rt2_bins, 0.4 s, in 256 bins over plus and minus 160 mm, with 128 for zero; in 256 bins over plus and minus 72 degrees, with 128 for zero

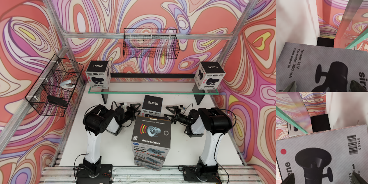R 364 -135 85, 49 87 -7, -18 3 -98, 73. L 389 60 84, 69 -72 -12, 14 -3 99, 69. Camera -155 54 881, 66 2 -75, 3 -100 0

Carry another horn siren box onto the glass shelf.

0 128 128 128 128 128 128 55 128 128 128 128 128 128 65
